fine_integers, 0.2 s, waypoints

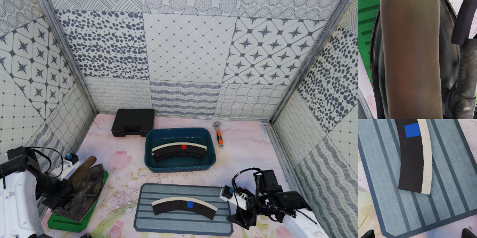R 166 -195 108, 15 51 -84, 95 -32 -3, 79. L 178 419 175, 22 -6 -97, -29 -96 -1, 33. Camera -55 14 820, 69 1 -72, 4 -100 2
16576,-19532,10811,-22161,-15818,-6171,7865,17788,41878,17474,30591,-4604,3525,3281

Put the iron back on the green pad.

16337,-17331,9234,-24151,-15329,-5052,7858,16041,43678,13832,30158,-1072,2290,0
